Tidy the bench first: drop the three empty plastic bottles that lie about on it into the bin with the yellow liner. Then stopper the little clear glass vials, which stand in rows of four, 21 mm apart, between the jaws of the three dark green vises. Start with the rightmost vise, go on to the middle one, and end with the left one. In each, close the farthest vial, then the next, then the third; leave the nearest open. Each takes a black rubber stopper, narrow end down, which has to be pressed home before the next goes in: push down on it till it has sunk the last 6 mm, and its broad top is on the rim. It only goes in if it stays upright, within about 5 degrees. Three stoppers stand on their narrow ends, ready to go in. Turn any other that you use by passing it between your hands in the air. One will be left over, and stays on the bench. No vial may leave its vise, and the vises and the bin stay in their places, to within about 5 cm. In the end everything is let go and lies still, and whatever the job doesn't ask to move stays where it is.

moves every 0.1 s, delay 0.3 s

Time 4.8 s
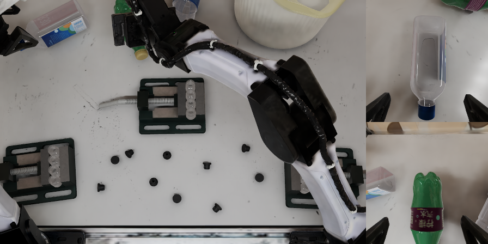C570 R467701382458565563591526533094 L406700379551581530553497416094

hold
hold
hold
hold
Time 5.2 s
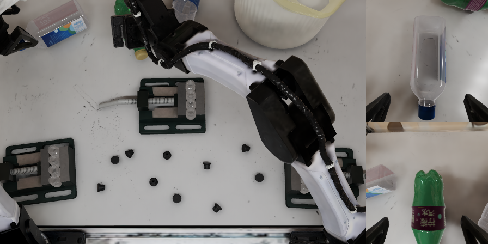C570 R467702381458566562591526533094 L406700379551581530553498415094

R495508506 L505510502
R491516509500501500500 L509519504
R489521511 L512526504
R494519506 L511525500
R495513506 L513524500497501500500
R495506507 L513520501
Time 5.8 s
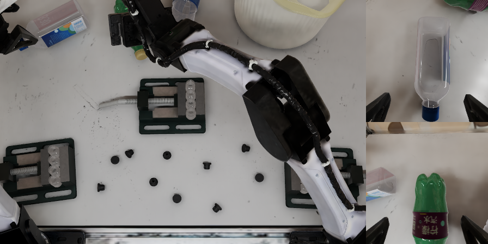C570 R464705384458565563590526533094 L405702380550581532554500416094

R493503509502501501500 L512519500
R495505508 L512520498497501500500
R497508506 L511519497497501500500
R498509506 L510518497497500500500
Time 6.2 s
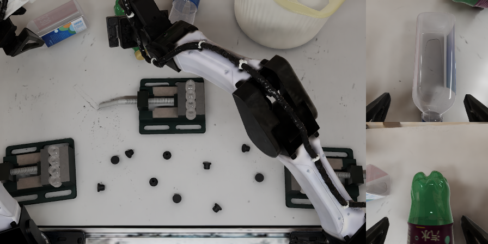C570 R462708386458565563590527533094 L408706382550580532554500416094

R498508506 L510518497497500501500
R498507506 L511518497497500501500
R500505505 L509516497496501501500
R502503503500501499460 L508514495496501500460
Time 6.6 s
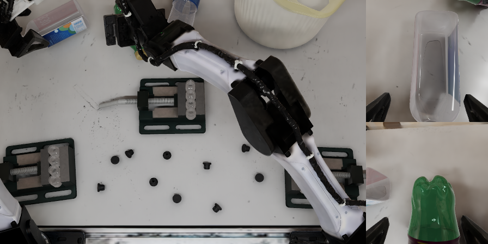C570 R460711388458565563590527533094 L409708383550580532554500416094

R503502501500501499460 L505512495496500500460
R503501502500501499460 L504508495497500501460
R502501502500501499460 L505506496498500501460
R502501502500501499460 L505506496498500501460
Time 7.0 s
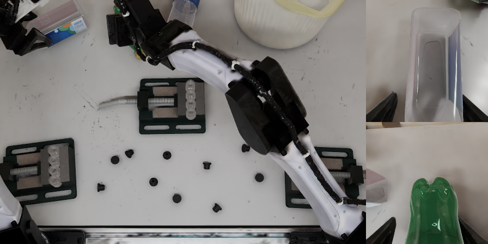C570 R460712388458565563590527533057 L410711383550580531554499416055

R502501502500501499460 L504506496498501501460
R503501502500501499460 L504506495498501501460
R503501502 L503506495
R502500501 L503506495
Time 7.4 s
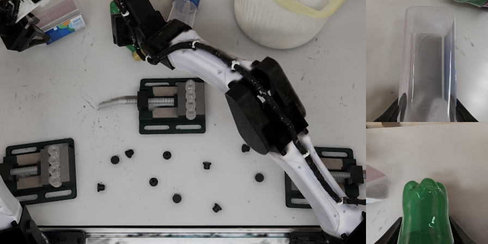C570 R460712388458566563591526533056 L411711383550580532554499416052

R502500501 L503506495
R502500501 L503506495
R502500501 L503506495
L503506495
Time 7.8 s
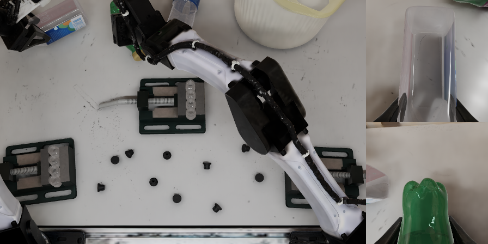C570 R460712388458566563591526533056 L411711383550580532554500416052

L503506495
L502506495
L502506494497500501490
L502506494497500501490
L502506494497500501490
L502506494497501501490
L502506494497501501490
L502506494497501501490
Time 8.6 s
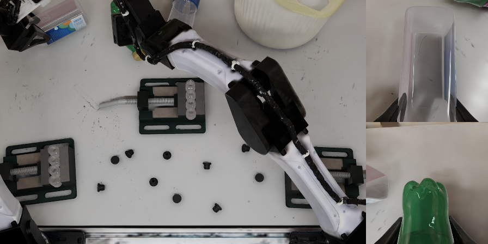C570 R460712389459566563591526533056 L411711383550580532554500416052

R500483500 L502488494497500501490
R500466500 L502471494497500501490
R505454493 L509464492496501498490
R510445487 L515457493497502495490
R515441481 L518452495500502493490
R511443486503500503490 L513455499503501494490
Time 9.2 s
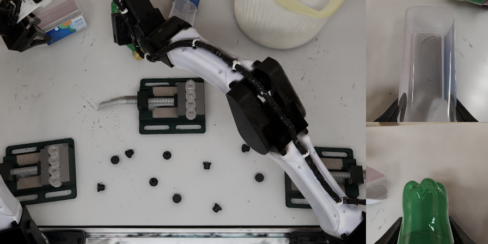C570 R461709388460567562592525532056 L412710382551582528553496416052

R510440485505500505490 L517454500505501492490
R513445480505499504490 L520453501506501490490
R518449474504499503490 L525452500506502488490
R510450481505498505490 L522457501505501489490
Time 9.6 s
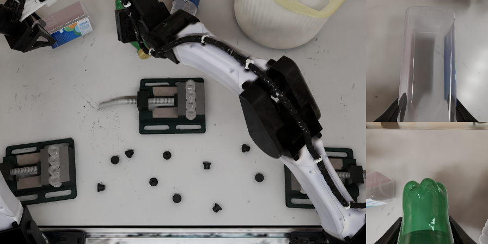C570 R465699384461568562592524531056 L416707379553582522552489415052

R508445481509496504490 L523458499505501488490
R509444479512493503490 L524459498504501488490
R514445473514491500490 L527457496504502487490
R508449480514492502490 L523460496504502488490
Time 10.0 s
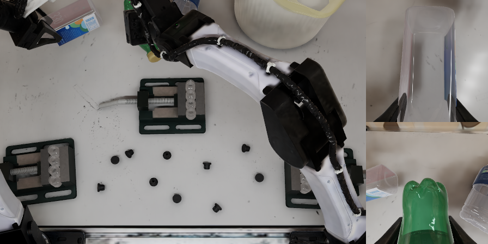C570 R471692378462569562592523531056 L422702378558578521550486415052

R508444483515491502490 L524461495504501487490
R510444483516490502490 L525461494503501487490
R516445478516489500490 L528460493503501486490
R511451483514491501490 L523461497505501488490
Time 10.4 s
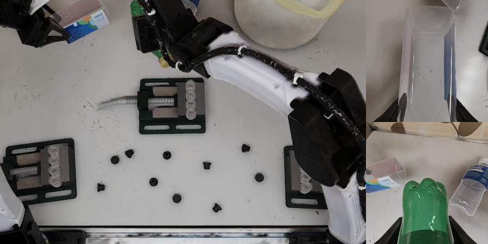C570 R477684370461566564591517538056 L428699377564574520548482414052

R511446486515491502490 L524460496505501487490
R514447488516490502490 L524459497505501487490
R522448485516489500490 L526458496505502486490
R515453488513490501490 L522460498505502488490
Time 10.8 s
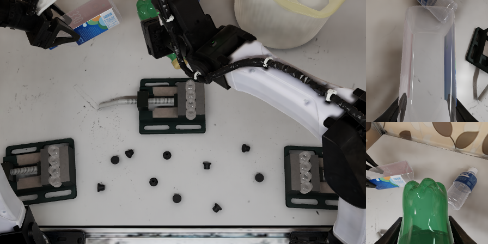C570 R482674365458561567588510546056 L434696374569570517545476414052

R517450493514490502490 L523460497505501487490
R520451495514490501490 L523460496504501487490
R526452493514488499490 L527458494504501485490
R519457494512490500490 L522460497505501487490
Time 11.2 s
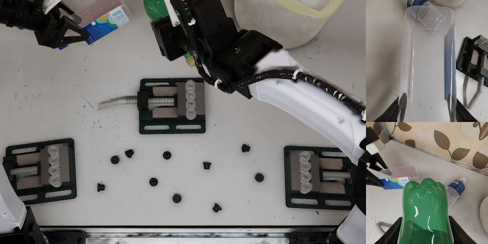C570 R488664361455556570585502553056 L440693373574566515542472414052

R520457495512489500490 L522459497505501487490
R521461495512488498490 L523459497505501486490
R527460497512487497490 L526458496505502485490
R521465496511489498490 L522460496506502487490
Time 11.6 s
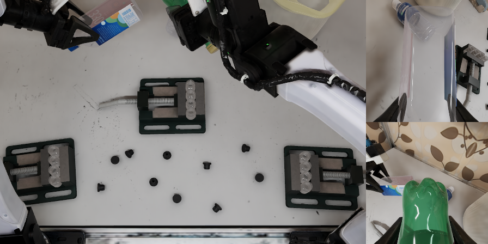C570 R495653362452549573581494558056 L447689371578561513540467414052

R519461495511488499490 L522459497506502487490
R519458496512486498490 L522458496505501486490
R523453498514485498490 L525457495505502485490
R519453497513488500490 L521459496505502486490
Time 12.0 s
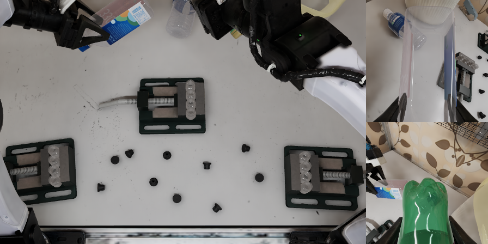C570 R504647364450546573577485562056 L453686369583555511536463414052

R517450495514487500490 L521458497506502486490
R517449494514486499490 L521458497505502485490
R522447496515484499490 L525456495505502485490
R518455495513487500490 L521458496506502486490
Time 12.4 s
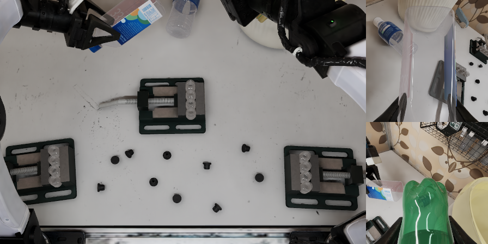C570 R513640368447543573572477565056 L459683367586549510533459415052

R518458495515485498490 L525455494506503484490
R517460495517482496490 L529451494505503482490
R510464494515484497490 L524455495505503484490
R515466501517484497490 L528452494506503483490
